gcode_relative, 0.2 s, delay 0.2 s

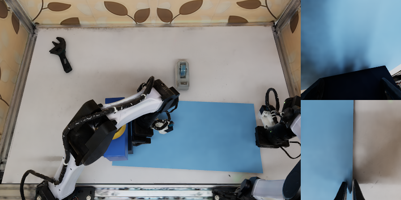R 188 -389 15, -2 9 -100, -5 -100 -9, 8. L 223 66 32, -21 39 -90, -98 -7 20, 85. Camera -2 -1 857, 40 1 -92, 0 -100 -1

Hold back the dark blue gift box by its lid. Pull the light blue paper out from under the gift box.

T1 G91 G1 X0.6 Y-14.5 Z0.5 A-0.1 B0.0 C0.0 S0.0
T2 G91 G1 X0.2 Y0.3 Z0.5 A0.0 B0.0 C0.0 S83.7
